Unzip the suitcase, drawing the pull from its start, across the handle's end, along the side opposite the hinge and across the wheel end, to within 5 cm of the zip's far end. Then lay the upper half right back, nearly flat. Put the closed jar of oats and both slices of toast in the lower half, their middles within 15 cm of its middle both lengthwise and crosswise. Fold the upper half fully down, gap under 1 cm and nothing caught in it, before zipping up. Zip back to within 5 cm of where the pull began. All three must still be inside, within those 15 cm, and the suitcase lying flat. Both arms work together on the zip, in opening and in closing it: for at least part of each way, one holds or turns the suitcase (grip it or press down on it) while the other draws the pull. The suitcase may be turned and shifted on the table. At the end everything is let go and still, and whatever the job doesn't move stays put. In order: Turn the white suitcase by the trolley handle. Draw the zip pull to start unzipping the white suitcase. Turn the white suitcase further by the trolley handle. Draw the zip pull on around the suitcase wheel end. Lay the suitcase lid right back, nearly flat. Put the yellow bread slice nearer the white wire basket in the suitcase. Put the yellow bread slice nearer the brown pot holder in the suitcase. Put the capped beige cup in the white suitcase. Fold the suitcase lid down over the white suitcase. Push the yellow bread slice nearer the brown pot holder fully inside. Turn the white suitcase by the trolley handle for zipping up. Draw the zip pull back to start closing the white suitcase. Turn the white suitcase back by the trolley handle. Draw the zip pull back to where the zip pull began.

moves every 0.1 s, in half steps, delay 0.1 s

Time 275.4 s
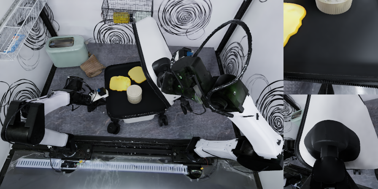C559 R528625338462564567591539514042 L462704355576563517522500402000

R521508519504516492500
R519508519504516492500
R519508519504516492500
R519508519504516492500
R519508519504516492500
R519508519504516492500
R519508519504516492500
R501512514504514492500
R482516509504514492500
R462522506504514494500
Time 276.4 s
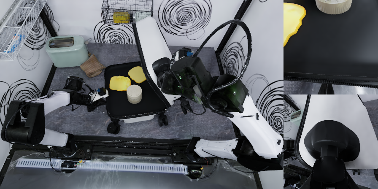C559 R528625338464563568592537514042 L462704355576563517522500402000

R448526502502514496500
R438532499502512498500
R432536495504512498500
R454528500504512500500
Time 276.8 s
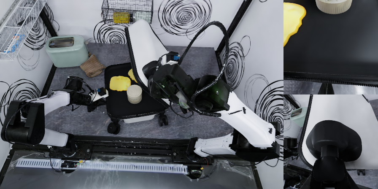C559 R518629336464564568592535515042 L462704355576563517522499402000

R458528500504514500500 L482488499
R460524502506516504500 L464476498
R472506509510520510500 L460474496
R466506510514522507500 L452464496502502500540
